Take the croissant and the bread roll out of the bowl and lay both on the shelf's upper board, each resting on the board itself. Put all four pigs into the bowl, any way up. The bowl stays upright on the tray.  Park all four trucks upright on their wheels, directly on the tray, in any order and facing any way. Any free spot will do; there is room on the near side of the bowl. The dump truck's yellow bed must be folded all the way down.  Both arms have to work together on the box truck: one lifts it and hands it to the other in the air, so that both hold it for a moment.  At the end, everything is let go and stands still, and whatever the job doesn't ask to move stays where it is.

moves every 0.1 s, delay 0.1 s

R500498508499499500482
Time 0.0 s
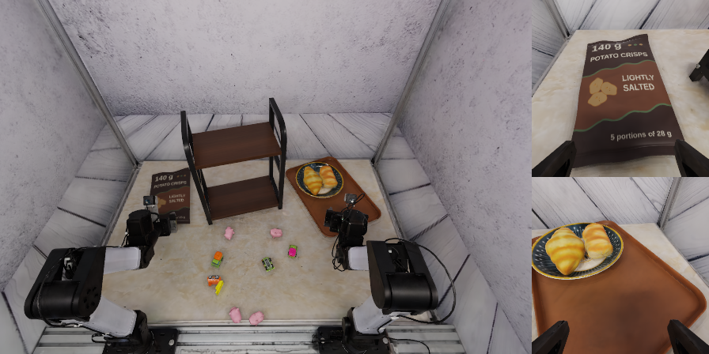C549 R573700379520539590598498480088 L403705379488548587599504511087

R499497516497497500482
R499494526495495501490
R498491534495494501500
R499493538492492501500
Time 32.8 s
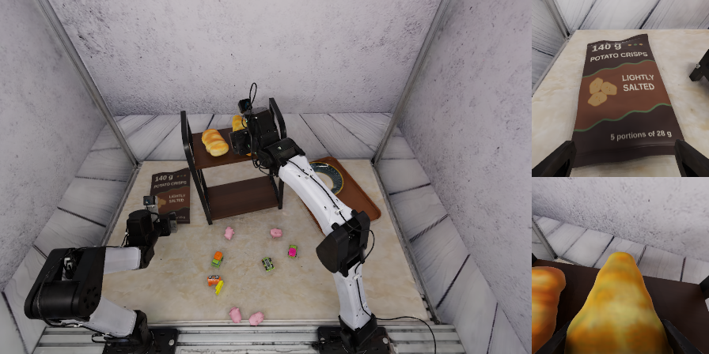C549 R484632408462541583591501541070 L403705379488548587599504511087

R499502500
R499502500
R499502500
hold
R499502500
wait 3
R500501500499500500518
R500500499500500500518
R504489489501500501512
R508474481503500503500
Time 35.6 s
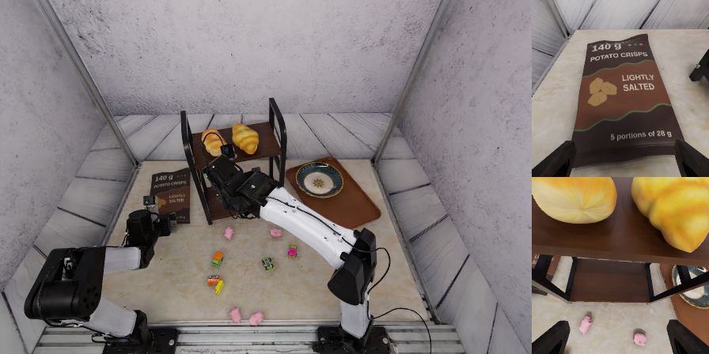C549 R480647371491560580597487521086 L403705379488548587599504511087

R489528492498512506500
R489524495499510505500
R487528493497510505500
R486528493497510505500
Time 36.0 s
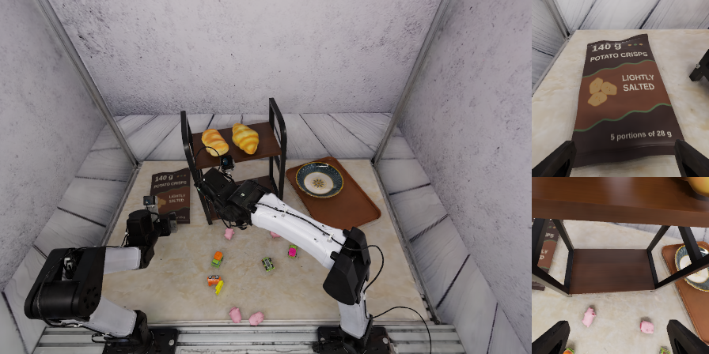C549 R479658368498564576598488513086 L403705379488548587599504511087

R485532492496511506500
R487524494497509505500
R486525495496509506500
R485527495495509507500
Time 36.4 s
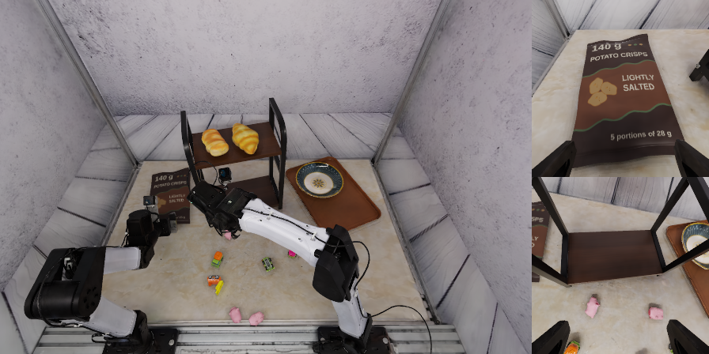C549 R477668365504570572599488507086 L403705379488548587599504511087

R480533494493509508500
R480524495495506508500
R478523496495506509500
R478524496494505510500
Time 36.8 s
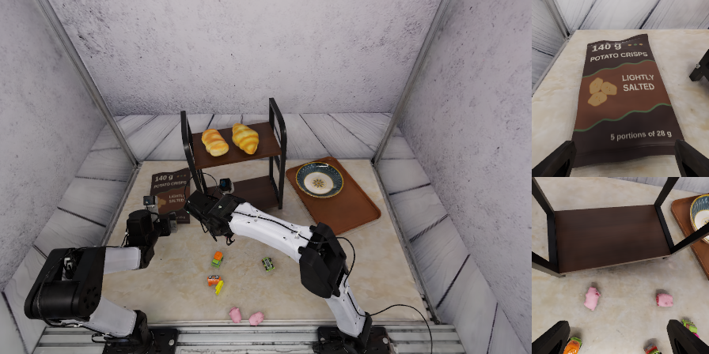C549 R475681363509576564599488500087 L403705379488548587599504511087

R475531497492506510500
R477525498494504509500
R477527499493504509500
R478526500492503510500
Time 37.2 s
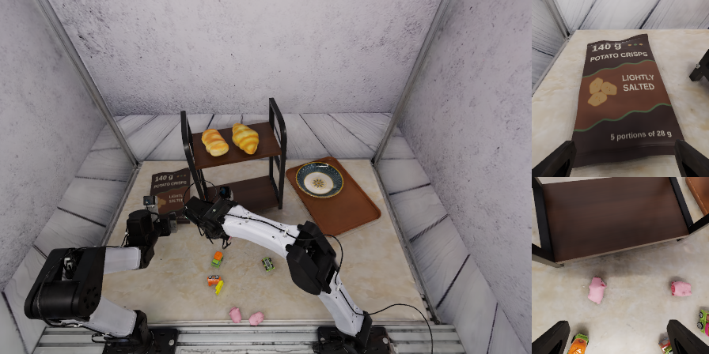C549 R473691361510582556599490497087 L403705379488548587599504511087

R477527501492503510500
R477526502493503509500
R480514506497503509500
R482509510499503509500
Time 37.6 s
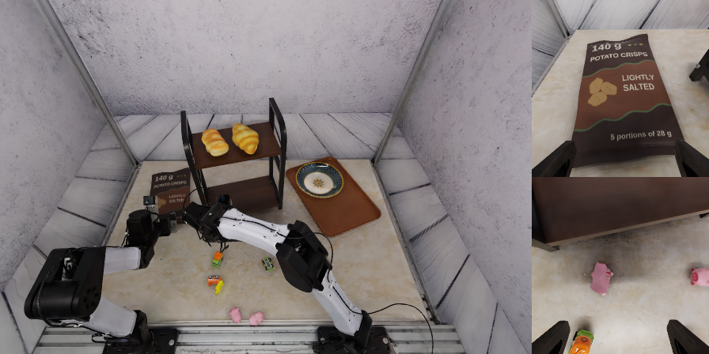C549 R470701359510588547600491497087 L403705379488548587599504511087

R483505512500503509500
R483507513500502509500
R484508512500502508500
R485507511500502508500
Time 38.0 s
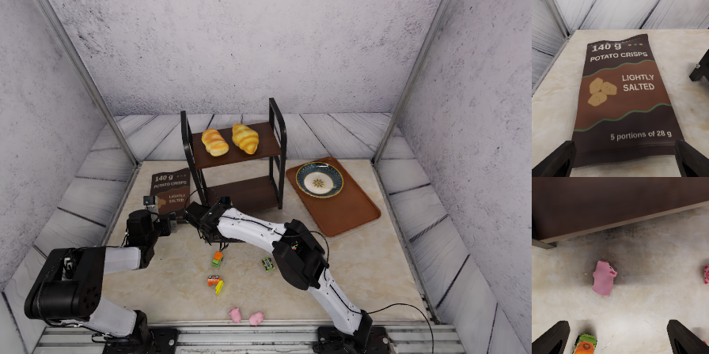C549 R469705360508590543600493496087 L403705379488548587599504511087

R485506511501501507500
R485506511501501507500
R485506511501501507500
R486505511501501506500
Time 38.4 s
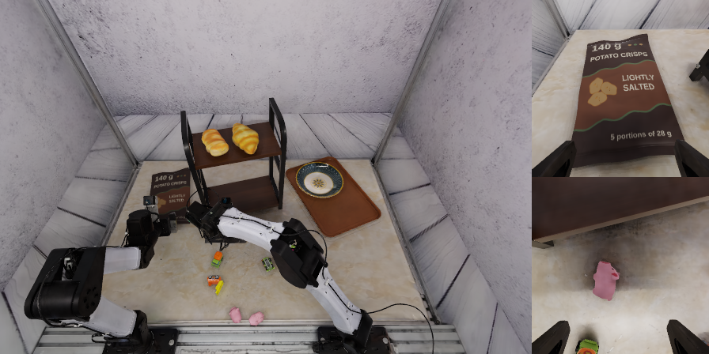C549 R469708360507591540600494495087 L403705379488548587599504511087

R487502510502501506500
R487499510503501506500
R486496510504501506500
R487496510504501505500
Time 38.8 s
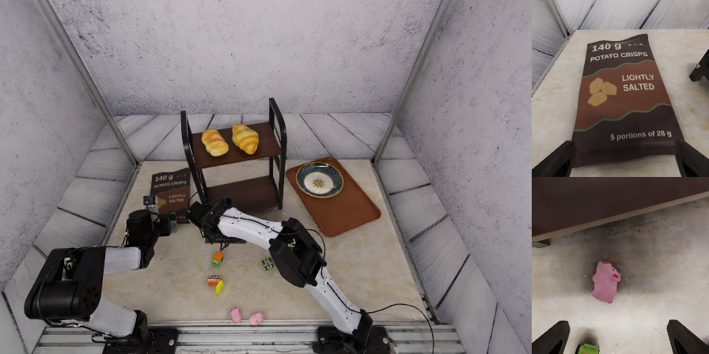C549 R469710360507592539600495495087 L403705379488548587599504511087

R488496510504501505500
R488496509504501505500
R489496508503501505500
R492497506502501503500
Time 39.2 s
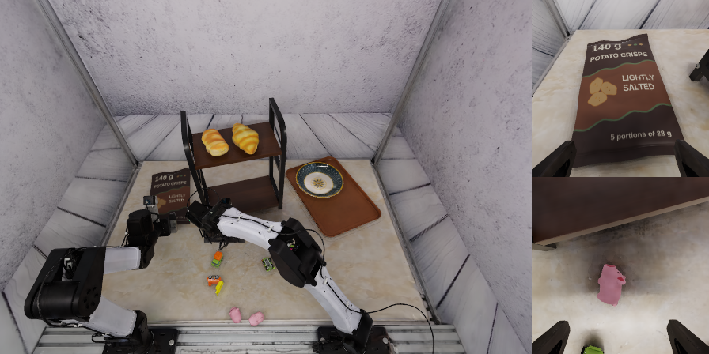C549 R467709362504591540600498495087 L403705379488548587599504511087

R495498504
R499500502
hold
hold
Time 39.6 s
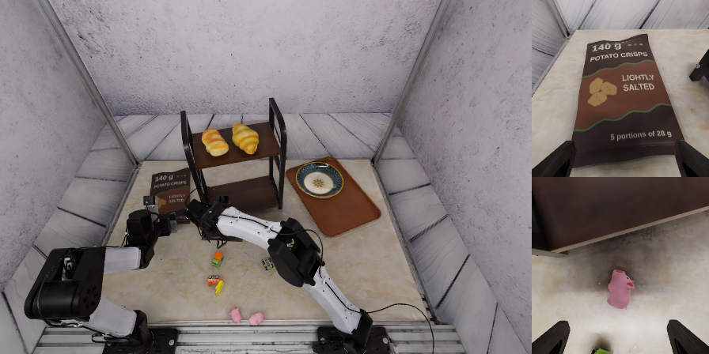C549 R465709363503591541600500494087 L403705379488548587599504511087

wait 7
R501509505500502500472
R501516509500503500472
R501521512500504500484
R499519513501504500500
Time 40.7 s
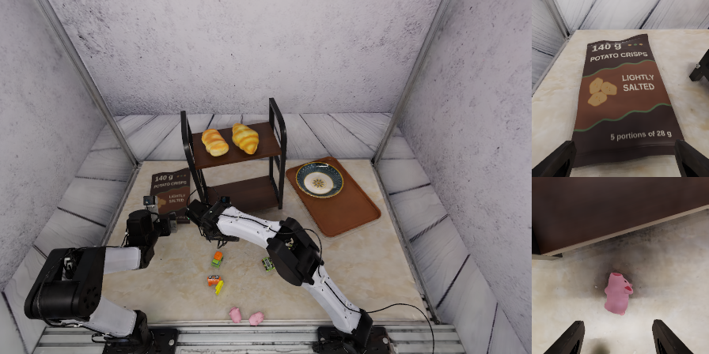C549 R466712364504591540600499492060 L403705379488548587599504511087

R497511510502503501500
R494504509502501502500
R494501509503501503500
R495501509503500502500
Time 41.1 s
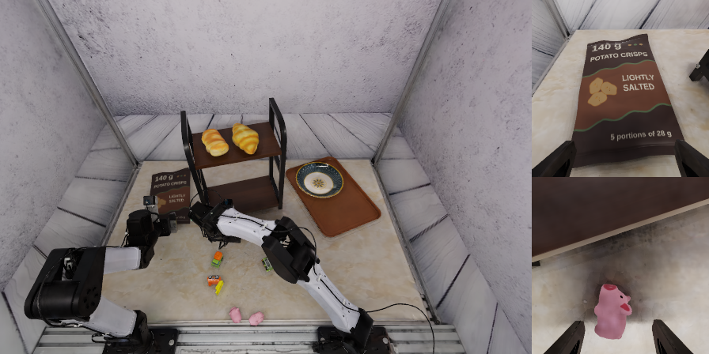C549 R467717366507592539599497490060 L403705379488548587599504511087

R496504509
R497506508
R497507508
R497503507
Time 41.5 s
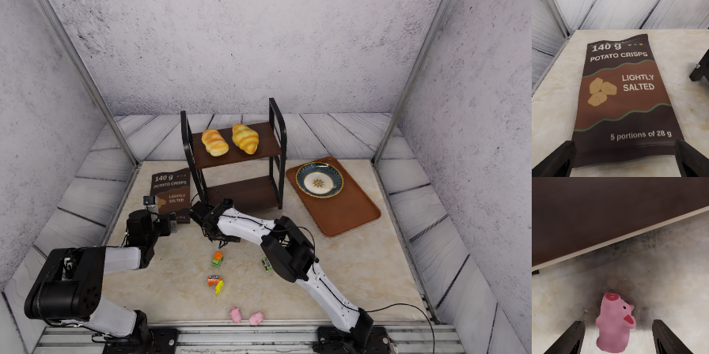C549 R466719368506592540599498489060 L403705379488548587599504511087

R497500505
R497498504
R497497503
R497498503
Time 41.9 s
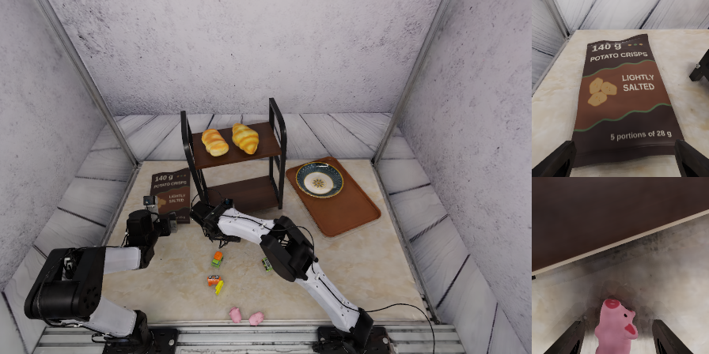C549 R466720369506591540599499488060 L403705379488548587599504511087

R497498502
R498498502
R498498502
R499498501
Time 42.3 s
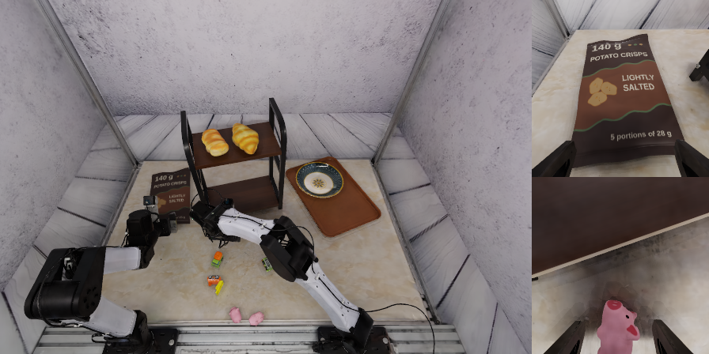C549 R466720369505591541599499489060 L403705379488548587599504511087

hold
hold
hold
R499499500500500501460
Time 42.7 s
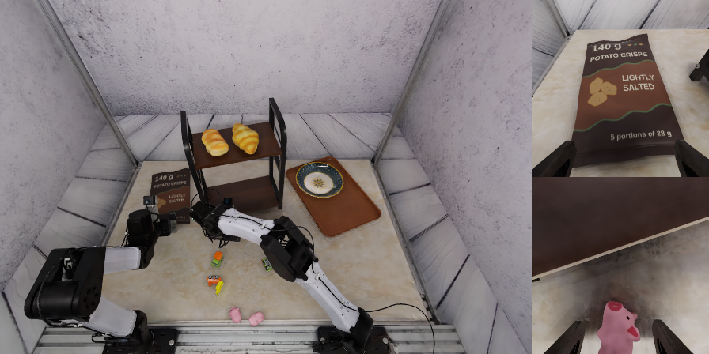C549 R466720369505591541599499489060 L403705379488548587599504511087

R499500500500500501460
R499501500500500501476
hold
hold
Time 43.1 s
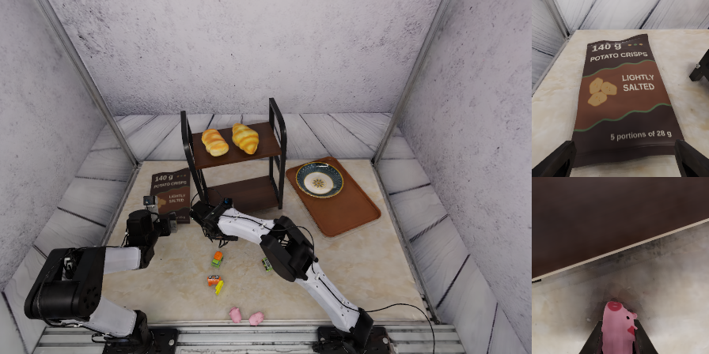C549 R466720369505591542599500489021 L403705379488548587599504511087

hold
R501501499499500500507
R501502499
R501502499
R501502499
R501502499
R501501499
R501502499
R501501499
R501501499
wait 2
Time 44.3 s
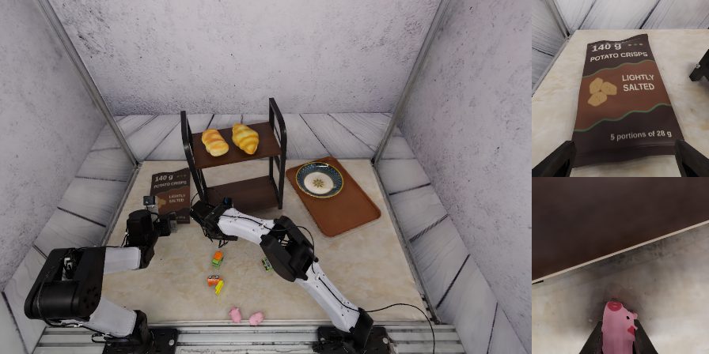C549 R465720370504591542599500489021 L403705379488548587599504511087

R502489499500501500500
R503476499501501500500
R514466501505503503500
R524457503510504506500
R535454506514505508500
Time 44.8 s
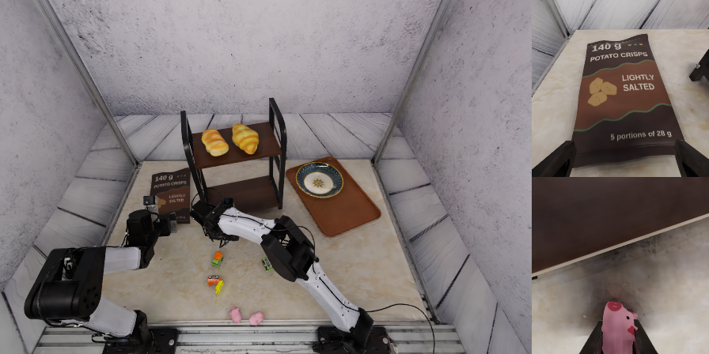C549 R468719368506591540599498489021 L403705379488548587599504511087

R535451513517506511500
R531455518519505511500
R531463518519504511500
R533467516518503509500
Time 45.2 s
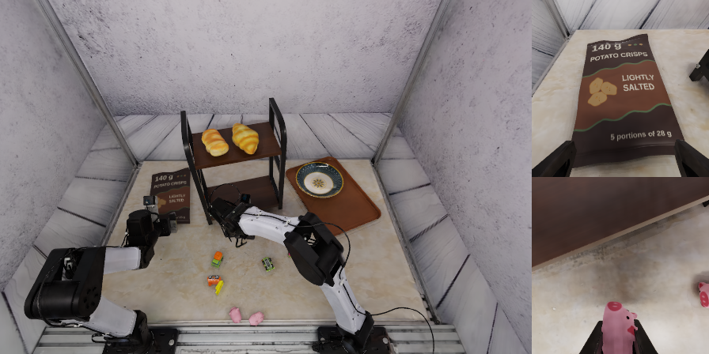C549 R482710368503588548599505484021 L403705379488548587599504511087

R534468516518503509500
R520469516516502508500
R521469516516502508500
R524471516516501508500
